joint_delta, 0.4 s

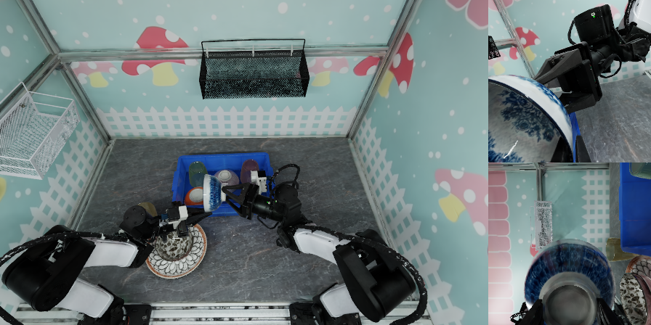R joints 29 82 31 52 -39 90, 287 -22 231, 37 93 -1, 0 -1 -100, 47. L joints -28 87 19 78 47 14, 239 37 211, 25 -96 10, -90 -27 -34, 5. Camera -127 -69 884, 64 0 -77, -1 -100 0

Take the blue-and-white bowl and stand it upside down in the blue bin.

R501499498508501502455 L499502499502499501523
